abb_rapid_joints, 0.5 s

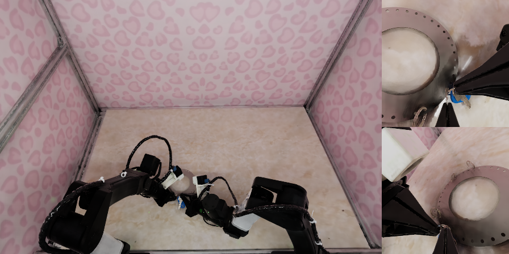R joints 64 119 36 63 12 44, 229 95 35, 58 74 -34, 47 -64 -61, 2. L joints -19 87 37 -24 31 26, 226 136 28, 4 -56 -83, -76 -56 33, 2. Camera -123 56 879, 64 1 -77, -1 -100 -1
T_ROB_R: MoveAbsJ [63.8,119.2,35.7,63.3,11.9,44.4], vmax, fine, tool0;
T_ROB_R: g_MoveTo 1.7;
T_ROB_L: MoveAbsJ [-18.6,87.0,36.8,-24.2,31.0,26.0], vmax, fine, tool0;
T_ROB_L: g_MoveTo 1.6;

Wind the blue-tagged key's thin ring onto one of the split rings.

T_ROB_R: MoveAbsJ [64.0,119.3,35.6,65.5,8.4,42.4], vmax, fine, tool0;
T_ROB_R: g_MoveTo 0.0;
T_ROB_L: MoveAbsJ [-18.1,86.9,35.3,-22.7,28.1,25.8], vmax, fine, tool0;
T_ROB_L: g_MoveTo 0.0;
